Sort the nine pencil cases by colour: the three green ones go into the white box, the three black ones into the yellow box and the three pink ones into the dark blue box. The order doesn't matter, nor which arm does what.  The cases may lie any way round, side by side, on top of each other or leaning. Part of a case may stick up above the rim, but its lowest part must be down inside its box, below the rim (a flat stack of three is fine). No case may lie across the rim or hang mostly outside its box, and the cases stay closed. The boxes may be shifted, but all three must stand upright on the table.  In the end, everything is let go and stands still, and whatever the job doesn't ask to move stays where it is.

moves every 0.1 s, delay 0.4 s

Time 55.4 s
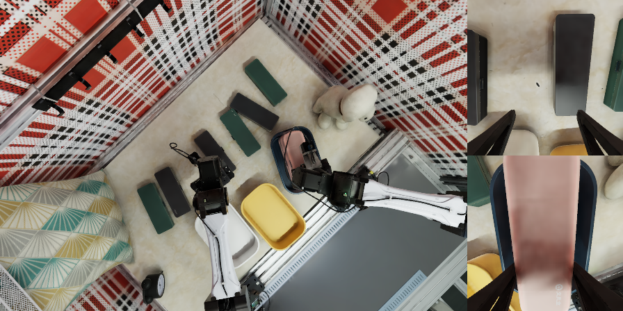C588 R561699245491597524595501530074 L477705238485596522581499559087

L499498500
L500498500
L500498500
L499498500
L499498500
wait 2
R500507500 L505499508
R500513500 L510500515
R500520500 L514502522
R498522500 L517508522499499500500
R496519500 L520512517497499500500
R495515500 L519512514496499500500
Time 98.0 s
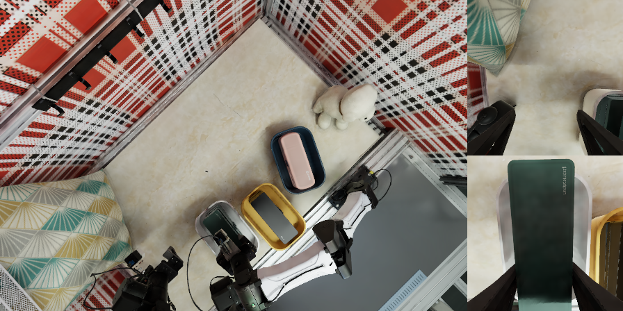C588 R496700179477594524579504561068 L436689169476593526574500568087

R497507497
R496503496
R496500496
R497500497
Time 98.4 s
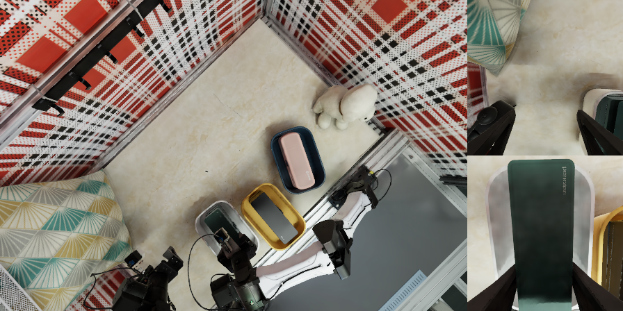C588 R496703179478594525579502561068 L436689169476593526574500568087

R498500497
R498500497
R498498497
R498497497
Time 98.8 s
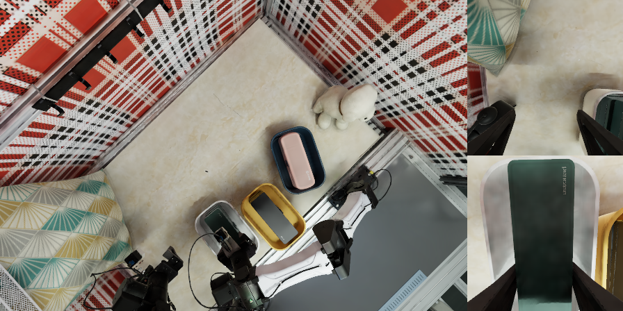C588 R496704179478594525579502561068 L436689169476593526574500568087

R499498498
R499498498
R500498498500500500515
R500498498500500500515
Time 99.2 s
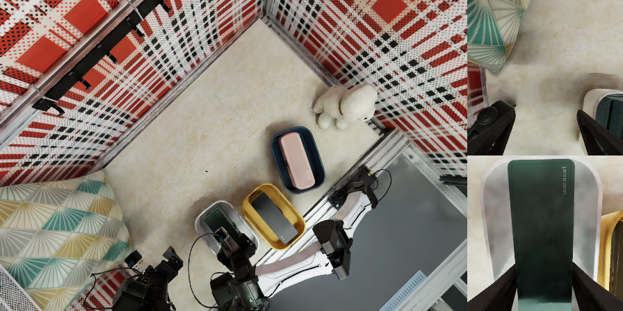C588 R496705179478594524579503561068 L436689169476593526574500568087

R500498499500500500512
hold
R502502501
R501502501
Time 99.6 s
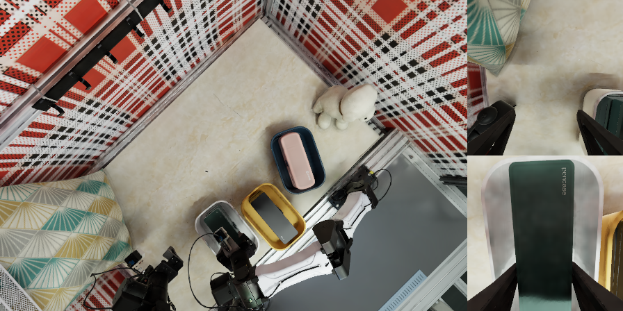C588 R495705178477594524579504561076 L436689169476593526574500568087

R503491501
R503481501
R504477502
R506481503
R508496504502500496500
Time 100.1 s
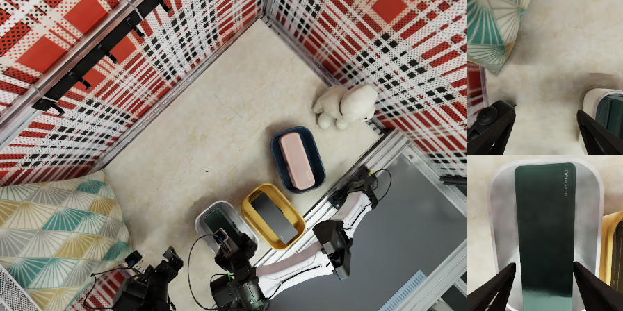C588 R495703178476594524579505561082 L436689169476594526574500568087

R507504503502500495500
R506510502502500495500
R503510501501500496500
R502510501501500497500
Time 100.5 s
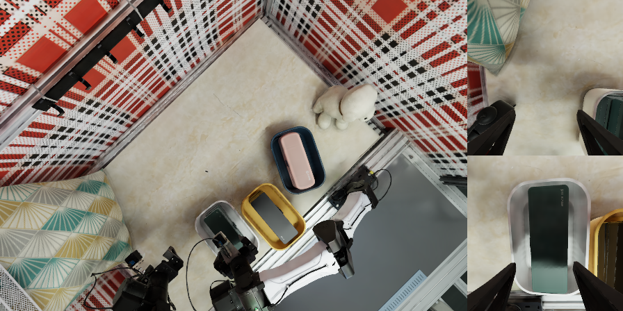C588 R495694178473594522579508561082 L436689169476594526574500568087

R501510500
R501509500
R501507500
R501504500
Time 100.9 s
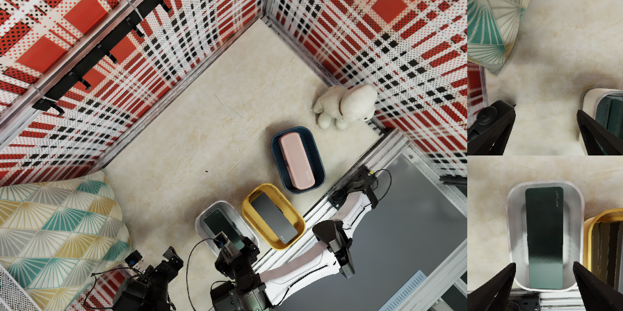C588 R496693178475594523579506561082 L436689169476594526574500568087

R501502500
R501503500
R500502500
hold
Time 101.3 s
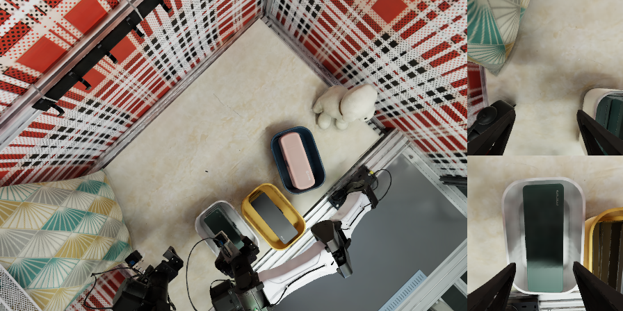C588 R496695178476594524579504561082 L436689169476594526574500568087

hold
hold
hold
hold
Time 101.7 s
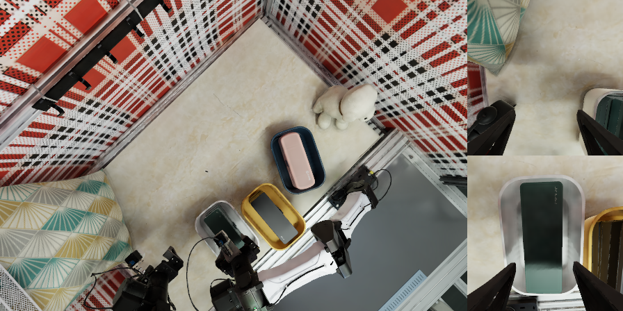C588 R497696179477594524579503561082 L436689169476594526574500568087

hold
hold
hold
hold
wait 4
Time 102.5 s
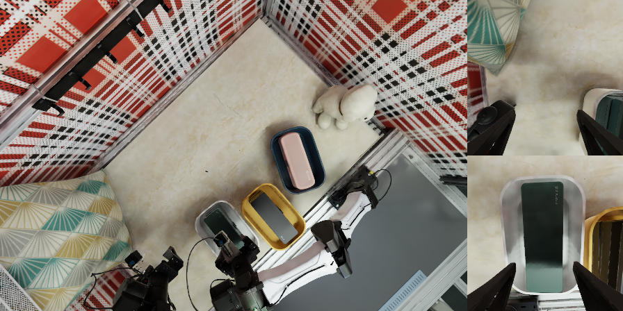C588 R496696178477594524579504561082 L436689169476594526574500568087

done
